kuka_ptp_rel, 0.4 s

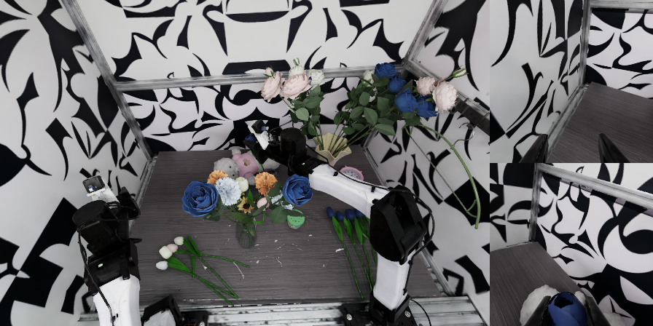R joints 32 112 91 14 -13 -17, 493 48 315, 71 69 -13, 70 -67 26, 26. L joints 27 43 45 -13 0 0, 278 436 325, 88 41 -23, 43 -90 0, 41. Camera -75 68 824, 67 0 -74, -4 -100 -3

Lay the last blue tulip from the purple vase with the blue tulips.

R: PTP_REL {A1 -0.22, A2 -9.55, A3 -6.07, A4 6.19, A5 -1.79, A6 1.81}
R: GRIP(23.7)
L: GRIP(40.2)
